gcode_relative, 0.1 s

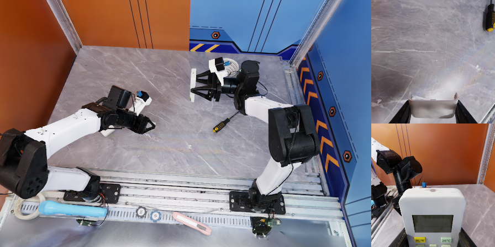R 346 -53 249, 0 100 -1, 100 0 -3, 52. L 260 126 91, 30 -54 -79, -53 -78 33, 51. Camera -162 -40 842, 50 2 -86, 6 -100 1

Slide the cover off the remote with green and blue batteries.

T1 G91 G1 X0.0 Y0.0 Z0.0 A0.0 B0.0 C0.0 S11.4
T2 G91 G1 X-3.7 Y2.3 Z-2.2 A2.2 B2.2 C2.2 S39.8
